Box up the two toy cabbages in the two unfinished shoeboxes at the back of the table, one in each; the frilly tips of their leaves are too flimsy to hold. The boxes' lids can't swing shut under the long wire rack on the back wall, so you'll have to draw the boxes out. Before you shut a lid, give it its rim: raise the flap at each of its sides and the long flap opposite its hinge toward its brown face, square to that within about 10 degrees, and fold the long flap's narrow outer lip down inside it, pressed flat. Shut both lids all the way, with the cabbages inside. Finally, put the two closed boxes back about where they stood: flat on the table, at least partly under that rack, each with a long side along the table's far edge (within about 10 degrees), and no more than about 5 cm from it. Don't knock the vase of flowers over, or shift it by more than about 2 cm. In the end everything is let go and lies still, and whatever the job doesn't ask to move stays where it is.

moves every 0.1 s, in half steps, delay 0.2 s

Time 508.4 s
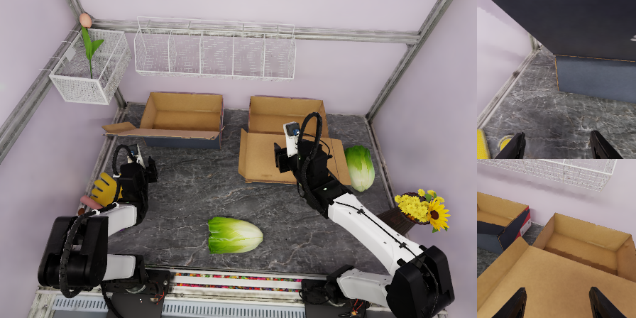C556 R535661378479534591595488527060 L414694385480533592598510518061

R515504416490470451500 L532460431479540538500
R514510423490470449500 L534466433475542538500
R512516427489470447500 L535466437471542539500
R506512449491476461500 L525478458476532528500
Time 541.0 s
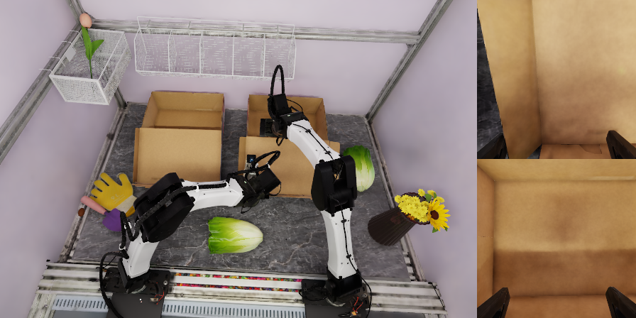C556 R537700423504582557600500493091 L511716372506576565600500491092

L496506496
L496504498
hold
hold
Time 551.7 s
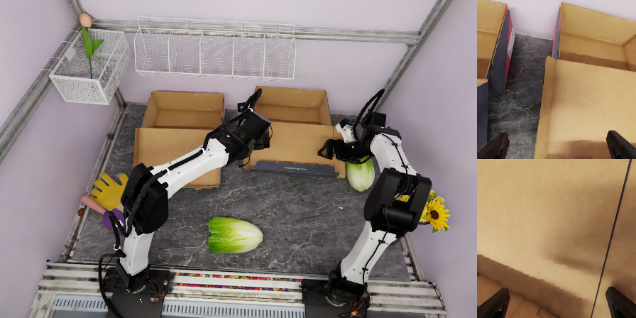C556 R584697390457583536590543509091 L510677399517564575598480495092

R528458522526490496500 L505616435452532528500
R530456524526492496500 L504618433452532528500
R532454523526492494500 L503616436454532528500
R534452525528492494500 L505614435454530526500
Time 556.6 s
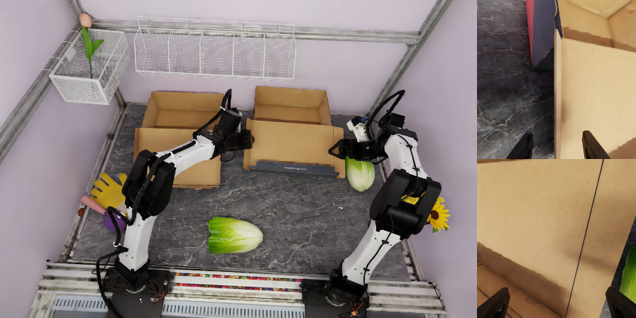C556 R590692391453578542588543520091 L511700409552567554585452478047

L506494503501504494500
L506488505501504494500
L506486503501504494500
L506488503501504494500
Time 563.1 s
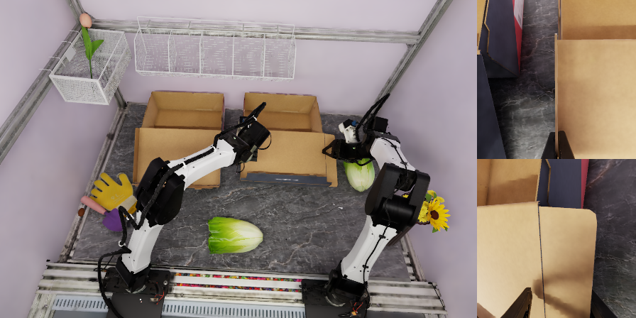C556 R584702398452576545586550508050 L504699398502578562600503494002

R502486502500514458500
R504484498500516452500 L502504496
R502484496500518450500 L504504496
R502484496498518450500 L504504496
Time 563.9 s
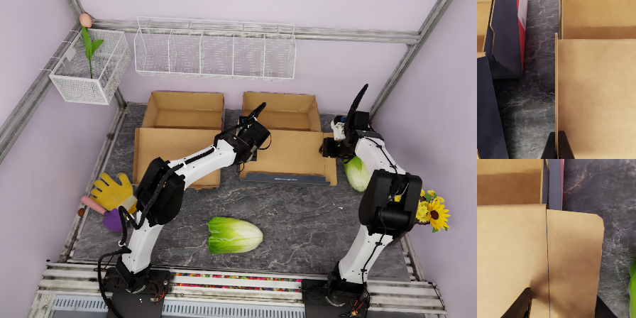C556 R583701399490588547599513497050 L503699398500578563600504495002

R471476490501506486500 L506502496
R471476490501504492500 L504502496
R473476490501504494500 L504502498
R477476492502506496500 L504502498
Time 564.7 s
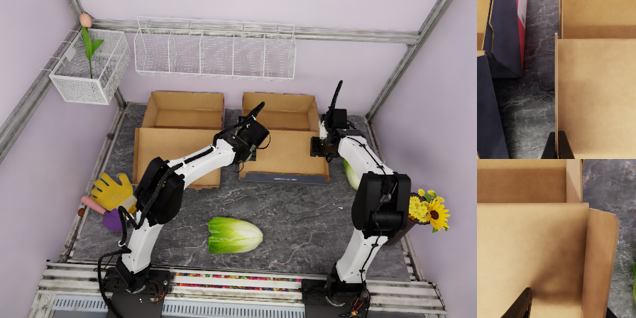C556 R575701399500589546600502495050 L503699398501578562600503495002

R517474491
R517474491
R517474491
R523472492
R529472492
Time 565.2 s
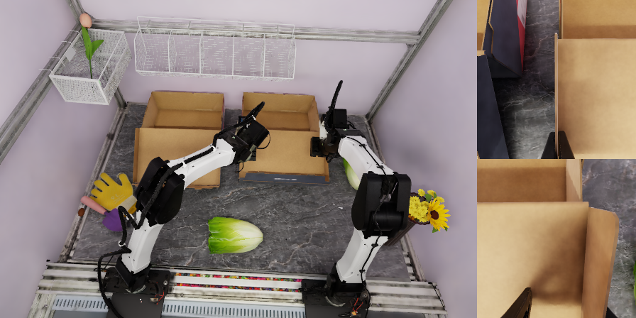C556 R575701399499589545600503495050 L503699398501579562600503495002

R534470493504502496500
R532468495506502496500
R526468498505502494500
R520468498505502494500
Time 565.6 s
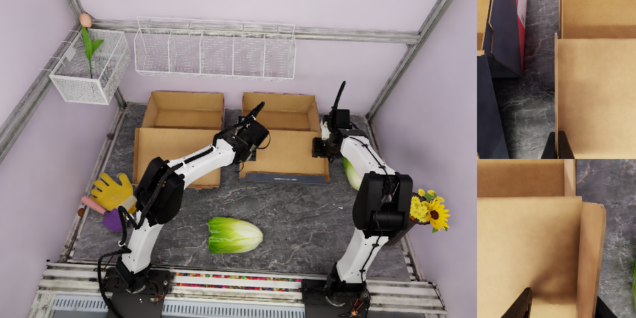C556 R577701398498590544600505494050 L503699398501579562600503495002

R516468499507500493500
R518466498507502493500
R518468498507502493500
R516470499505502494500
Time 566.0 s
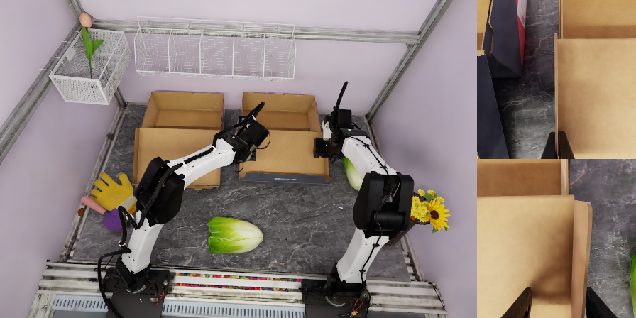C556 R578701398498590544600504495050 L503699398501579562600503495002

R512478499504502496500
R508490499
R504496502
R502496504
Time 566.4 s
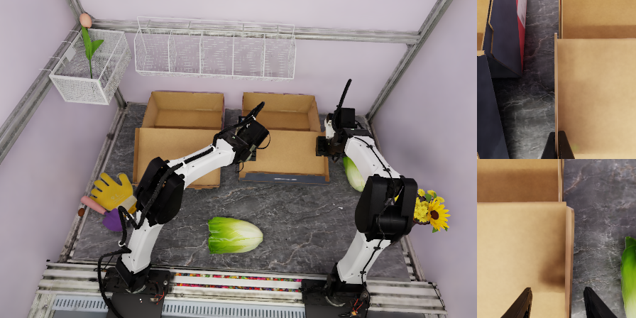C556 R579698397500589546600503495050 L503699398501579562600503495002

R502496504
R501496506
R501496506
R501496506
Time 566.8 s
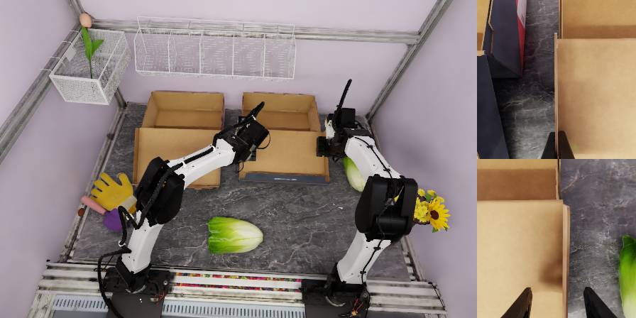C556 R579698397501589546600502494050 L503699398501579562600503495002

R500496504
hold
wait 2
R501474492 L500500500500500500540
R502446482 L500500500500500500540
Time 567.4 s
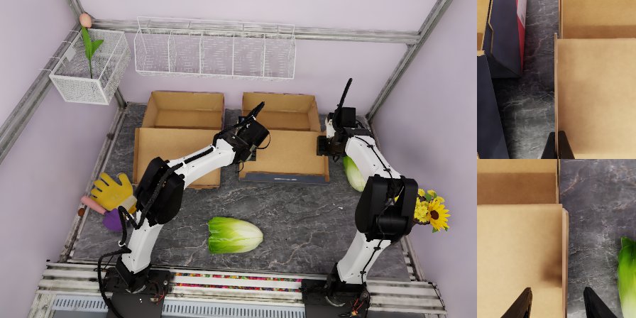C556 R580697397501588547600502494050 L503699398501579562600503495002

R504436478 L500496504502498496529
R479438466514500499500 L499484516505492490505
R454452454524500498500 L498478520507490487500
R452478454520500498500 L502478518507492487500
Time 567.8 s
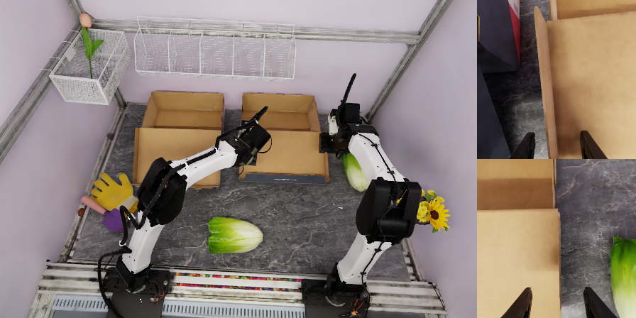C556 R580687395501586550600502494050 L503702395499581559599508489044

R437492465526500500500 L503450508507492489500
R434502477534504499500 L500426498507494489500
R440510475534506499500 L497412492505496492500
R432498478540506501500 L476416476506506499500
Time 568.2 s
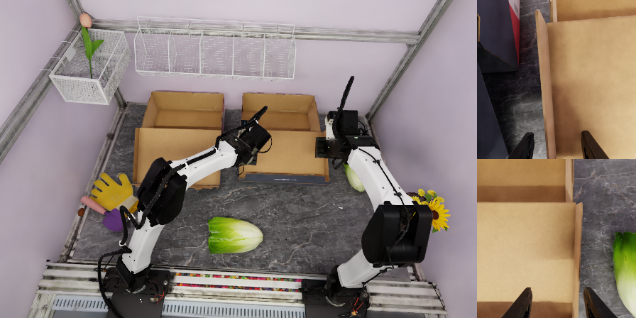C556 R571685387501581558600501496050 L504701396500581559599506491044

R435486485548508500500 L455422462504514506500
R441486487546508502500 L446436456503518510500
R437486485546508502500 L442460457501526516500
R439484485548510502500 L439482461502530520500
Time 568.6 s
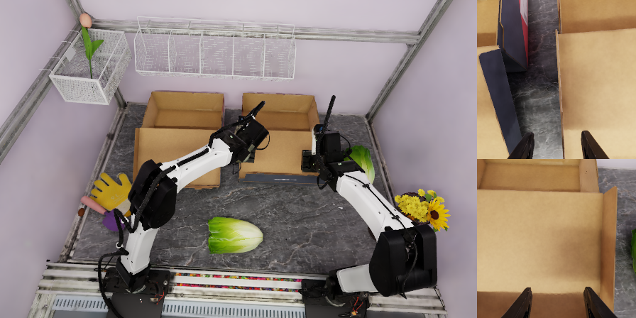C556 R558687380501570571600499499050 L499692391501580560599507488044

R443486485546512502500 L439496467500530520500
R440488481549512504500 L442490473502534520500
R442486481553514506500 L448482476505538518500
R454488482547512506500 L456480480505534514500
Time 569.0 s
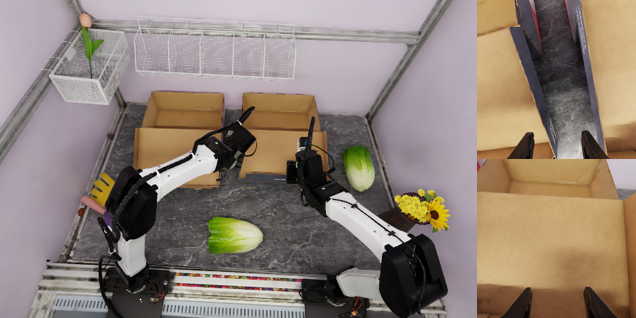C556 R547687375501556583600498500050 L489694384500582557595518474044

R478508498543512506500 L456480478505538518500
R499528516539514507500 L454482478506542520500
R509554517527512506500 L445490470504546526500
R505560512518508504500 L443488471504548526500
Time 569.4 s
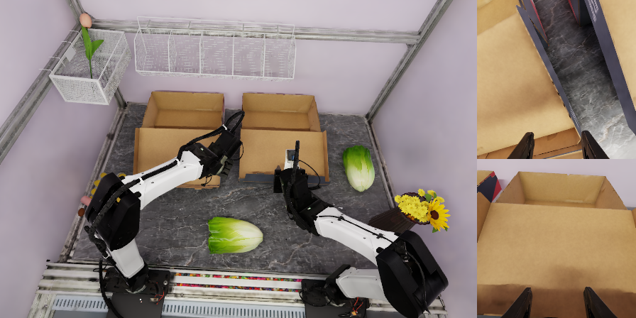C556 R540689373503540592600498498050 L480694379501583556587527458044

R501544512517504507500 L448486474504550528500
R501542512515502507500 L452488476502552528500
R503544512510502505500 L454492476502552528500
R505544514508502503500 L454494474502552528500
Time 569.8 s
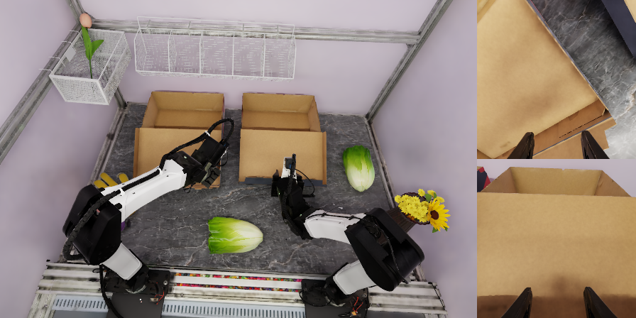C556 R540700375505536593600499496050 L470695374502584555571538440044

R503536516506500503500 L453496472503554530500
R502530518502500504500 L454496474503554530500
R502534518 L452498474503554530500
R500538520 L451500472501554530500
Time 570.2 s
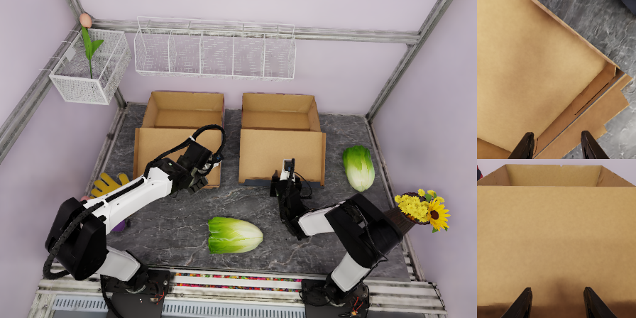C556 R541705378505533594600501494050 L461696369502585553548546425044

R500542518496498500500 L447504470501554530500
R500542518494496501500 L447506468501554530500
R499532510 L443518469500552528500
R496524504 L445524470500552528500
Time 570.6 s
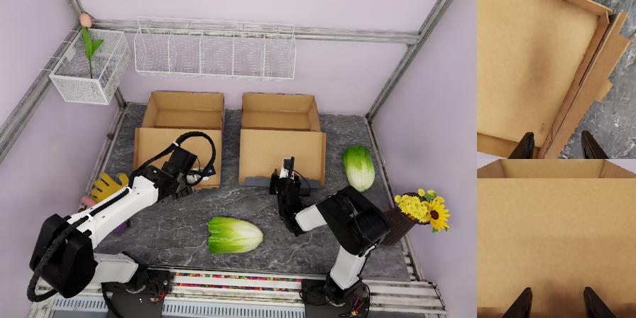C556 R541710382506535593600500493050 L451698364500586552522550417044

R496500496498498500500 L466538497500542520500
R496480494494498501500 L490544519503530512500
R496480494 L506530528504520504500
R495466490488498503500 L511530531506514499500
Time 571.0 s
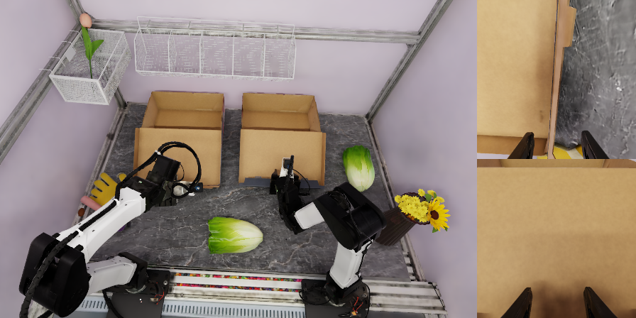C556 R541710383506537593600500494050 L443706361498587549499549413044

R495472484482498502500 L511524533508508495500
R496478478476498502500 L509528531506506496500
R498492480478498502500 L510520523504504496500
R500506478476498500500 L509506517506504496500
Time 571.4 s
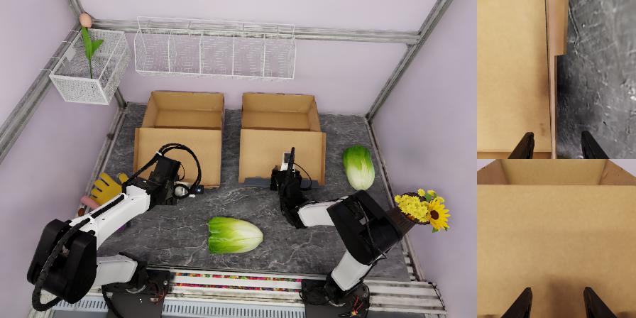C556 R541702383505540592600501494050 L443711365499587550496550413044

R500514476474498500500 L507498511505504494500
R500508478478500500500 L506496505504504496500
R498496482482500502500 L504498502
R499496484484500503500 L504498500
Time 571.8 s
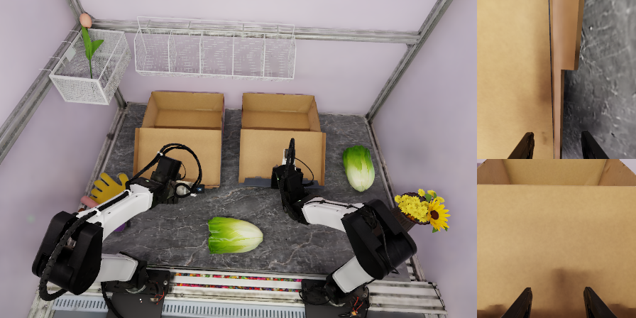C556 R541700381505549587600499495050 L444712367500586551496551414044

R499496484482500504500 L504498500
R499498484484500503500
R499500488488500503500
R501506490492500503500
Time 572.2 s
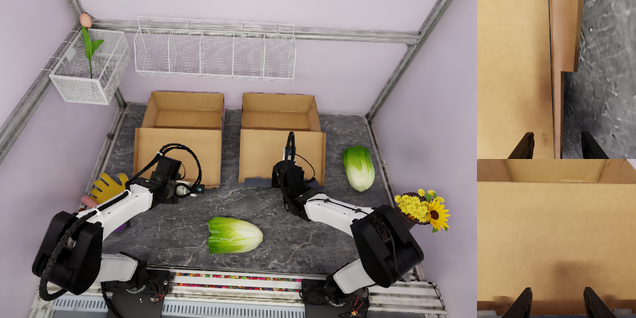C556 R540698380505555584600499495050 L444712366501586551495551414045

R501508492
R499504494
hold
hold
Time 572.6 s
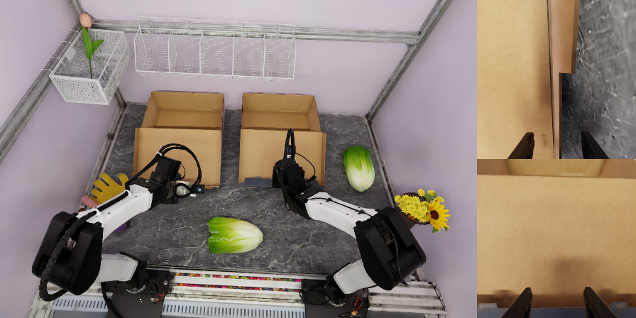C556 R541699379505558582600498495050 L444712367502586551495551414045

hold
hold
hold
hold
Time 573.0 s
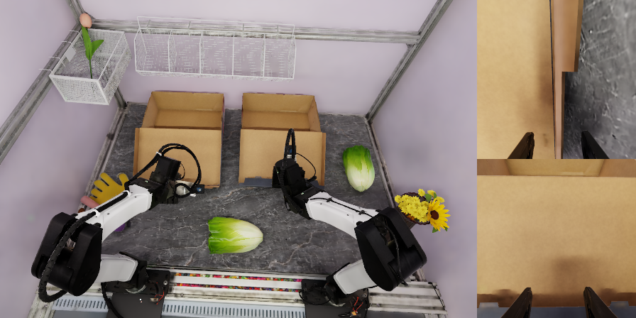C556 R541699379504558582600500495050 L444712367502586551495551414045

hold
R500504496495488490540 L500500500500500500495
R499504492490476481540 L500500500500500500495
R499506488488466471523 L500500500500500500490
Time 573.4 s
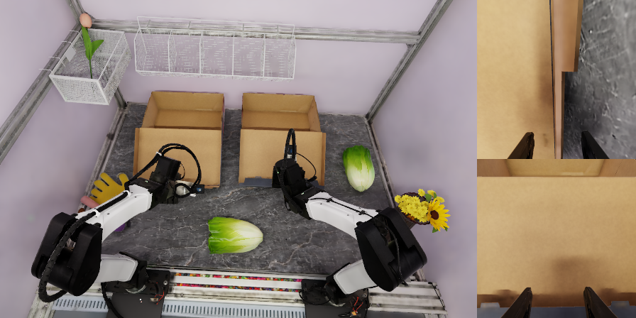C556 R540699379504558582600500495068 L444712367502586551495551414043

R499508486485462465500 L500500500500500500490
R497510486483458463500 L500500500500500500490
R497508486481456461500 L500500500500500500490
R497504488481454463500 L498498502484498501490
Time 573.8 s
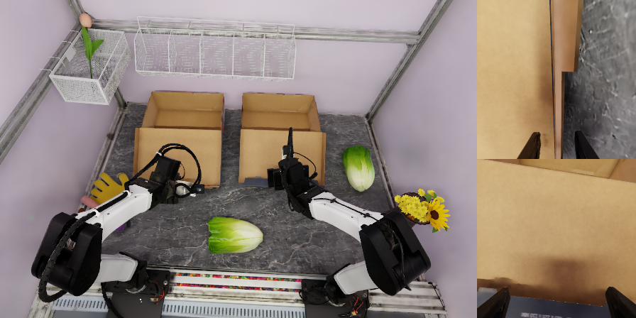C556 R540700376498562578599488511091 L444712367502586551495551414029

R495500488483454463500 L498498504468498501490
R495502486483454463500 L499496508454498502490
R495506484481454461500 L500500502446500503491
R497506484481454461500 L499506490442502503493
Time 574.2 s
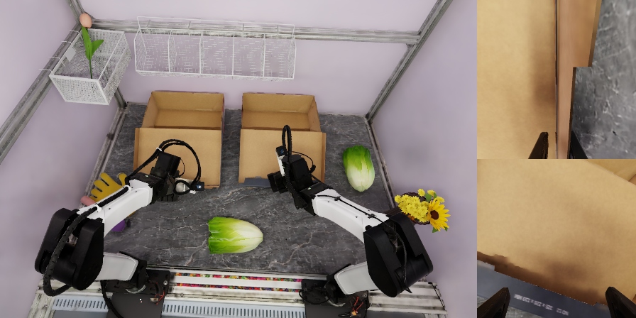C556 R540700375494569572591475532091 L444711369501590543496543410014

R499506484481454461500 L500510480438504503495
R498510482479454462500 L500510476436504501495
R500514482479454462500 L500508476436502501500
R500518480477454462500 L498508472434502502500
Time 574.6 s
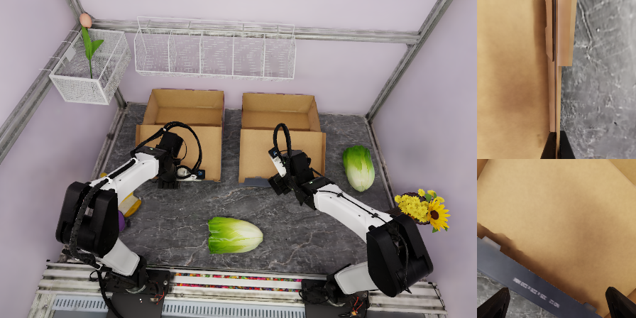C556 R540699373492575566578464551091 L444710372500598520496520402002

R502524480477454462500 L497508470434502502500
R502528478475454460500 L497506468432502502500
R502528478475452460500 L499504466432502502505
R502526478475454460500 L499502464430502502500
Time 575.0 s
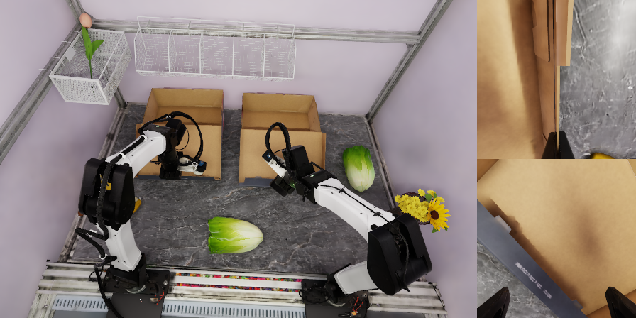C556 R540699371492581559559457568091 L444711374500600494496494400002

R502526478473454462500 L497500460430502502500
R502526476473454462500 L496498456444502501500
R502526474473452462500 L496494452458502502500
R502526472473452460500 L496490450470502501500
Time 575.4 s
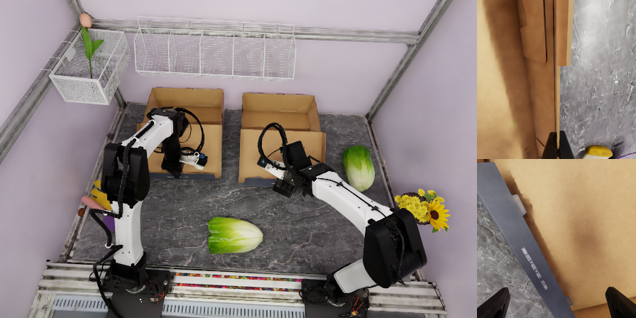C556 R540699369495586550537455581091 L445713375499596471497471404002

R502526472473452460500 L496492458474502500500
R502524476477464470500 L499494464478502500500
R506524479482476477500 L499496466480502500500
R509522483487486485500 L499496470482500502500
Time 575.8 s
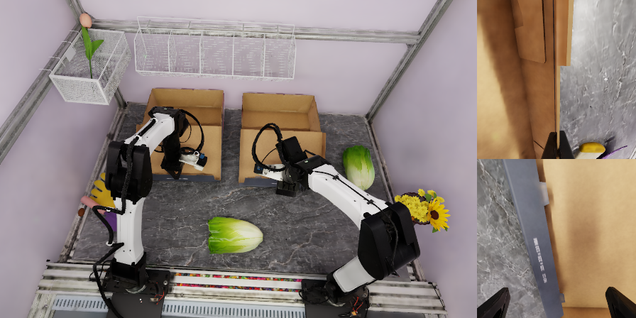C556 R540700367498590543513458590091 L444712373499594466496466406002

R505518488489492489500 L500498476484500501500
R503518492491494491500 L500498482488500501500
R503518492491494491500 L499498488494500501500
R501514494491496493500 L499496492
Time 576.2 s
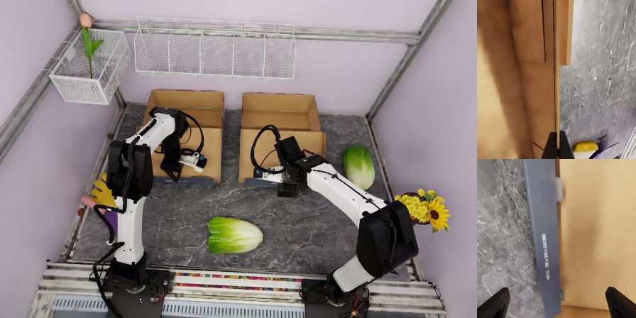C556 R541701366500592540508460591091 L444712370499592460496460409002

R500508496496498496500
hold
hold
hold
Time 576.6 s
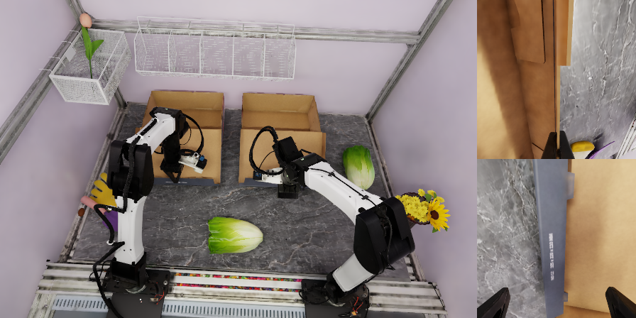C556 R541703365502593537505463593091 L444712369499591458496458409002

hold
R500520500510500499460 L500500500500500500540
R500542502520500500460 L500498500502500500540
R502560504530500499464 L500498502502500500532
R501556510538500501484 L500498504502500500510
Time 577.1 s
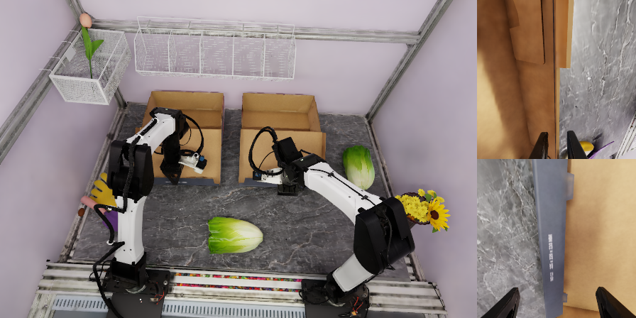C556 R541706365503592539505461592052 L444712369499591458496458410041

R495536531537502505492 L501480510518494500505
R489524541533502507500 L501464514534488503500
R490516547525502508500 L502450520546482502500
R495528541517502507500 L503442532556478503500
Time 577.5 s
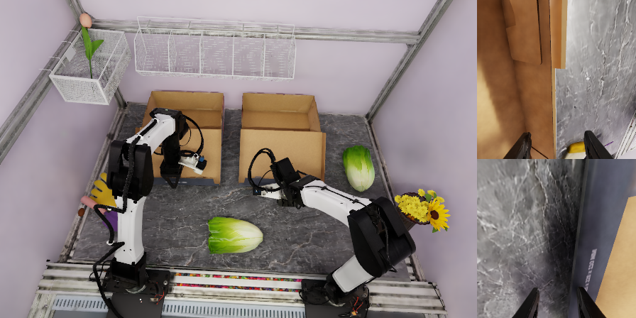C556 R542717364504588548503452588037 L444711367499591459497459409050

R500526524508502503500 L501456536554472499500
R503518512 L503474534550466496500
R504510506 L505486536543462488500
R506508501 L507490540543458484500
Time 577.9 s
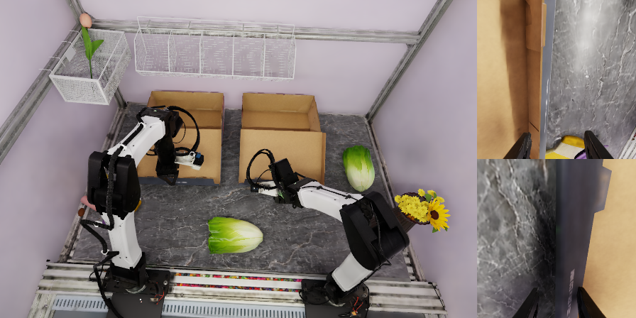C556 R540719368502585553504447585037 L444702367504598481508481402050

R506510499 L512488541542456478500
R508510497 L510486541544454476500
R506508499 L510482543544454474500
R504506500 L510480547544454474500
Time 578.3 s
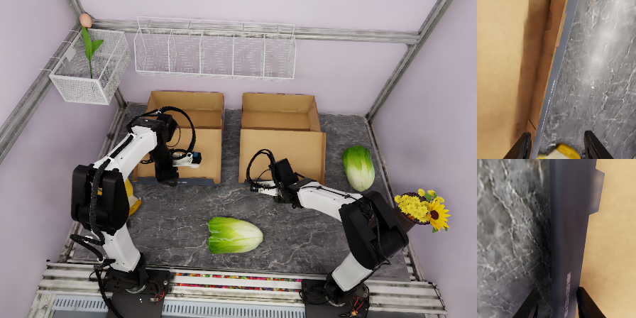C556 R540720368502584554504446584037 L444702367513599499528496404050

L510478549546454472500
L510478551546454472500
L508476551546454472500
L509472553546454472500
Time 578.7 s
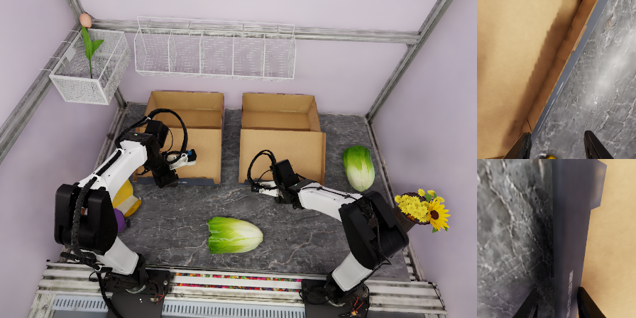C556 R541720369502584554505446584037 L444701366521597515544504410050

L507472556548452472500
L507470556548452472500
L505468558550452472500
L505464560550452472500
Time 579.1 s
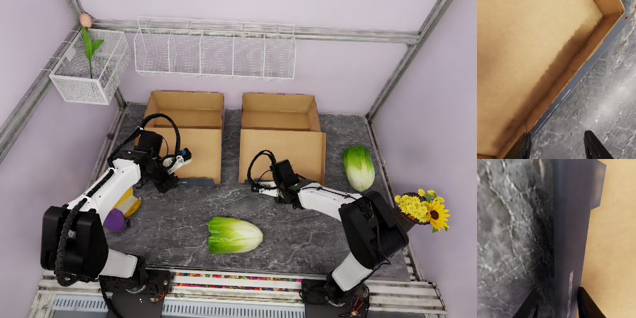C556 R541720369502584554505446584037 L445701366526591533563510423050

L503462560550452474500
L499458560552452474500
L501458560552452474500
L499456560554450473500
